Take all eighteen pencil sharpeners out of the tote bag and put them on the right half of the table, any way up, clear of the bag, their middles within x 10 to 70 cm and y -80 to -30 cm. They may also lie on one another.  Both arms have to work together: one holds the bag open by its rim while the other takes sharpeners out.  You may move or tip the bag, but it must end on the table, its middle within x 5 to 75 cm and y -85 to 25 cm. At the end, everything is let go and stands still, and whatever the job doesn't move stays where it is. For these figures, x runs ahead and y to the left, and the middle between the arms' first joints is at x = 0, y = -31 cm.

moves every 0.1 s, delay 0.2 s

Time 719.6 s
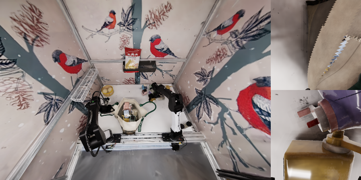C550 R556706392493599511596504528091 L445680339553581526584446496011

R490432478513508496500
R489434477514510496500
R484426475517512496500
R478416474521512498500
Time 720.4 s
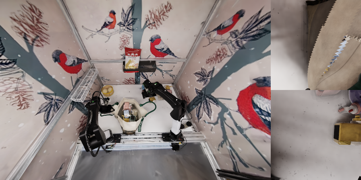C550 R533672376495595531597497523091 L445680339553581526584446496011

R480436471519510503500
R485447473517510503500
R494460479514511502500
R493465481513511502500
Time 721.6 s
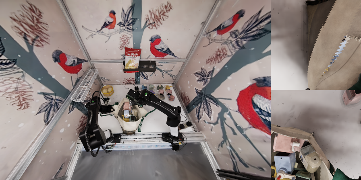C550 R502650348490583556599502515091 L445680339553581526584446496011

R480489486511507505500
R481492487511507505500
R485494489510507504500
R494491496509507504500
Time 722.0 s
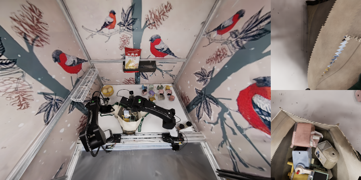C550 R490652339486579559599506515091 L445680339553581526584446496011

R497490501509507504500
R501490504509507503500
R499491504509507503500
R498491503508506503500
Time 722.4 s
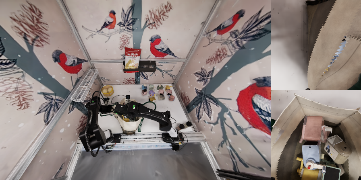C550 R483656333486578561599507513091 L446680339553581526584446496011

R500489504508505503500
R503487506508505502500
R505485507508505502500
R504486508508505502500
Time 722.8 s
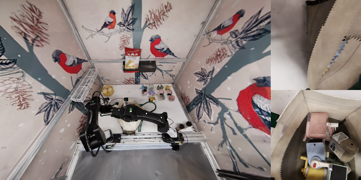C550 R480659331486577563599508511091 L446680339553581526584446496011

R505487507508504501500
R505487507507504501500
R506485508507504501500
R508483510507503501500
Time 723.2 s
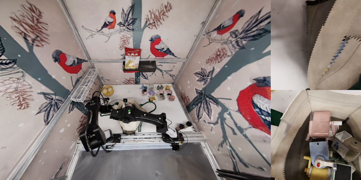C550 R477661329486576564599510510091 L446680339553581526584446496011

R510482511507503501500
R511482511507503501500
R512482511507503500500
R513482511507503500500
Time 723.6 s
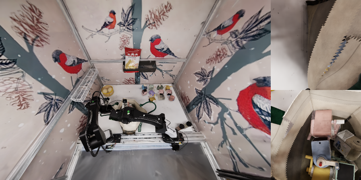C550 R476661329486576564599510510091 L446680339553581526584446496011

R511481510506503501500
R509483508505502502500
R507484505503502502500
R505488503
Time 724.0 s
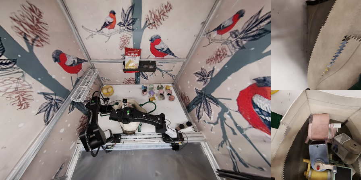C550 R477661330488573567599508509091 L446680339553581526584446496011

R502494502
R500500500
hold
hold
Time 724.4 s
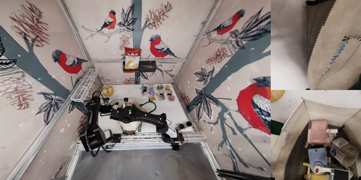C550 R479656331487571569599510508091 L446680339553581526584446496011

R498503500
R498505500
R498505499
R498505500
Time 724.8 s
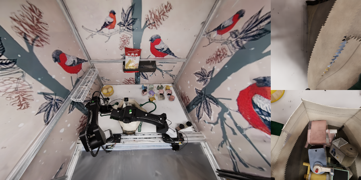C550 R479656331487571569599510508091 L446680339553581526584446496011

R498505500
R498505500
R499505499
R499505499
R499505500
R499505499
R499505499
R500518507498499495500
R500530514496499491500
R500537520495500490500
R497533523495499492500
R496535522495498492500
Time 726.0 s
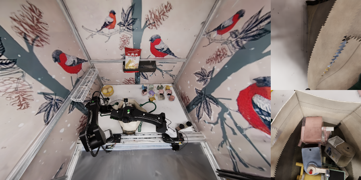C550 R480663334494574567600503507091 L446680339553581526584446496011

R495536522497497494500
R494536524498497497500
R493534526499497500500
R484526523501497505500
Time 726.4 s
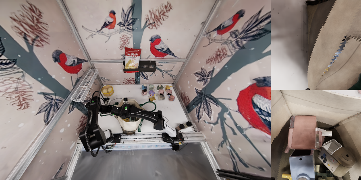C550 R482676342503577564600492505091 L446680339553581526584446496011

R477522520502497507500
R476513512502497508500
R479511506501497505500
R485517509501497503500
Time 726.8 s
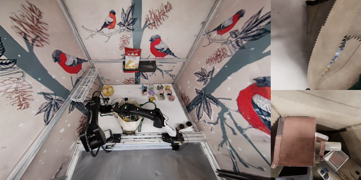C550 R481687350504578563599491505091 L446680339553581526584446496011

R490520515501498502500
R492519517501498502500
R493518518
R493515516501498503500
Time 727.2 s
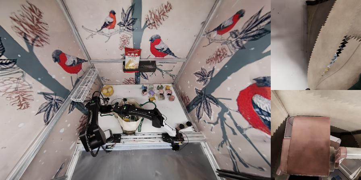C550 R478693352502578563599492507091 L446680339553581526584446496011

R493513513
R493511511
R493507510
R494507510
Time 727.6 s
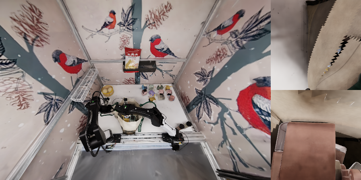C550 R477699356501578563599493507091 L446680339553581526584446496011

R496507510
R497508511
R497509511
R498508511
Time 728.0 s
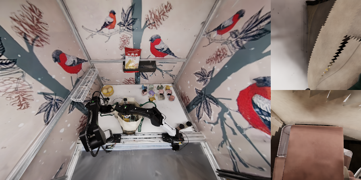C550 R476700357500577563599494508091 L446680339553581526584446496011

R498506510
R499504509
R499502508
R499502508
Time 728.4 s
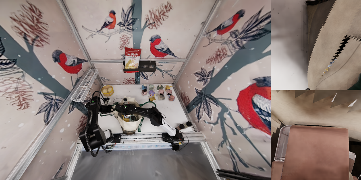C550 R476702358500577563599493508091 L446680339553581526584446496011

R499501508500500501460
R499501508500501501460
R498501507500501501460
R498501507500501501460
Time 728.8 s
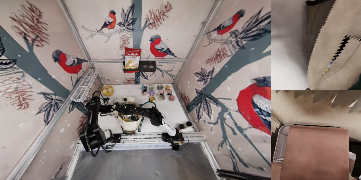C550 R476702358500577563599493509078 L446680339553581526584446497011

R499501506500501501460
R499501504
R499501503 L501500498
R499501503
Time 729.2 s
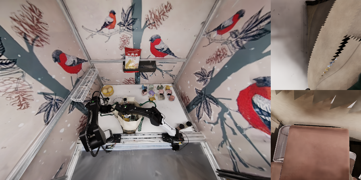C550 R476702359500578563599493509079 L445680340553581527584446497011

R499501503
R500501503
R500501503
R500501503
R499501503
R500487499
R500473494
R501452489502501503490
R502433485504501505490
R504415483507501508490
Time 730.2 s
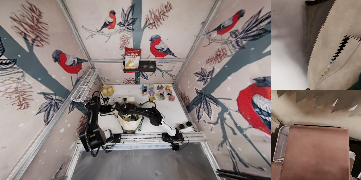C550 R476701359500579562599492509079 L445680340553581527584446497011

R504425486507501507490
R507412486509501510490
R508424489509501509490
R511409493511500511490
